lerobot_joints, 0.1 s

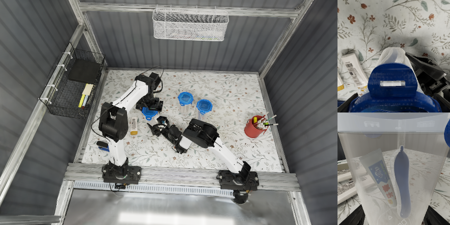R joints 60 145 61 83 12 -1, 309 165 42, 67 75 -2, 75 -67 1, 71. L joints -22 108 92 -75 0 -18, 324 174 134, -2 -1 -100, -8 -100 1, 96. Camera -190 39 1001, 50 3 -86, 5 -100 -1
{"right_j1.pos": 60.0, "right_j2.pos": 145.0, "right_j3.pos": 61.4, "right_j4.pos": 82.6, "right_j5.pos": 11.6, "right_j6.pos": -0.7, "right_grip.pos": 74, "left_j1.pos": -21.7, "left_j2.pos": 107.6, "left_j3.pos": 92.1, "left_j4.pos": -75.2, "left_j5.pos": 0.4, "left_j6.pos": -17.6, "left_grip.pos": 100}

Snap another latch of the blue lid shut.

{"right_j1.pos": 60.0, "right_j2.pos": 145.0, "right_j3.pos": 61.4, "right_j4.pos": 82.6, "right_j5.pos": 11.6, "right_j6.pos": -0.7, "right_grip.pos": 31, "left_j1.pos": -21.7, "left_j2.pos": 107.3, "left_j3.pos": 92.8, "left_j4.pos": -75.8, "left_j5.pos": -0.4, "left_j6.pos": -18.2, "left_grip.pos": 100}
